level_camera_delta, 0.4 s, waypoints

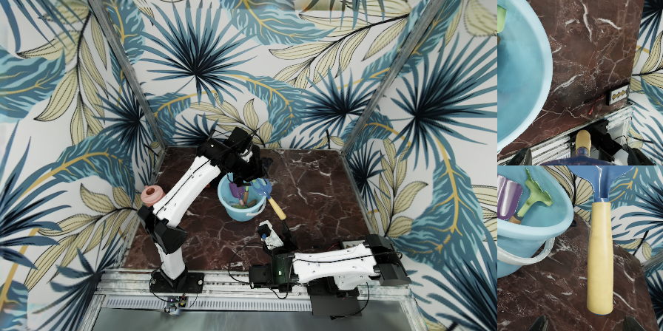R 123 668 251, 2 26 96, 79 -60 14, 52. L 51 579 395, 60 79 12, 79 -61 3, 69. Camera 886, 2 78 62, 100 -3 0

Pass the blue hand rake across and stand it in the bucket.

R506490501504500496501 L462451514531509506459
